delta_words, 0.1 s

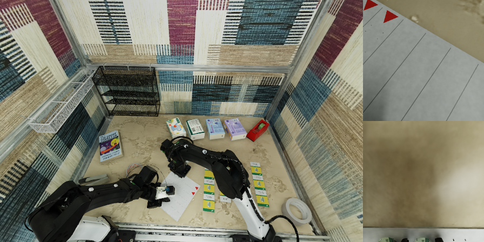R -16 818 392, 0 100 0, 81 0 -59, 23. L -75 818 263, 66 75 -2, -3 1 -100, 0. Camera 834, -1 72 69, 100 1 0

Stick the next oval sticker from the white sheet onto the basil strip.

R left 1 down 4 near 3 tipnear 1 close 1 L left 5 down 6 near 3 tipnear 1 tipleft 2
